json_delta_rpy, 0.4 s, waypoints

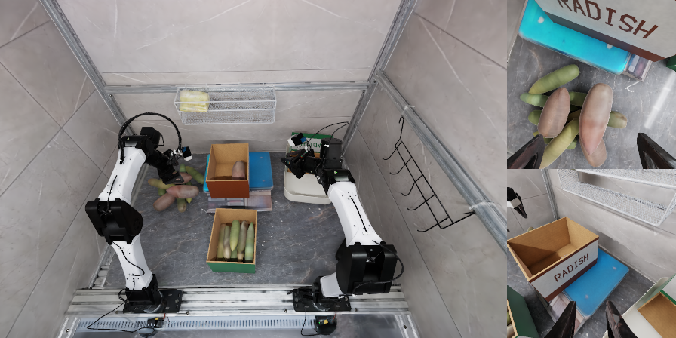R 420 -193 323, 65 67 -37, 72 -69 1, 30. L 445 254 220, 25 -32 -91, -91 -40 -10, 90. Camera -109 -72 913, 63 1 -78, -1 -100 -2

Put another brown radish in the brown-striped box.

{"right": {"position": {"x": -0.1, "y": 0.0, "z": -0.2}}, "left": {"position": {"x": -10.6, "y": 17.3, "z": -63.9}, "rotation": {"roll": 7.4, "pitch": 4.9, "yaw": -12.9}, "grip": 0.96}}
